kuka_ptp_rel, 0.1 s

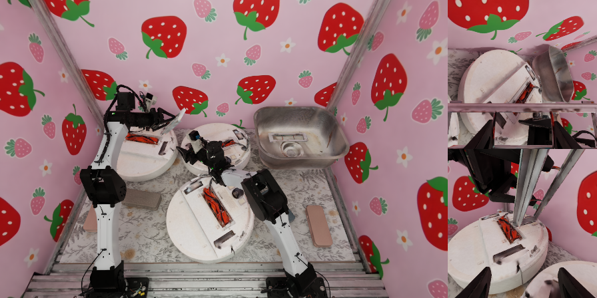R joints 36 136 94 40 -16 -1, 520 113 171, 63 78 -3, 78 -63 0, 72. L joints 0 142 149 -51 52 -20, 589 180 247, 45 -79 -43, -28 -58 77, 63. Camera -132 -45 908, 65 -1 -76, -1 -100 1

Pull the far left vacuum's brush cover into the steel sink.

R: PTP_REL {A1 -1.77, A2 -0.31, A3 0.19, A4 2.79, A5 -3.77, A6 0.80}
R: GRIP(78.9)
L: PTP_REL {A1 -0.61, A2 -0.78, A3 -2.08, A4 2.60, A5 1.30, A6 -2.86}
L: GRIP(43.6)
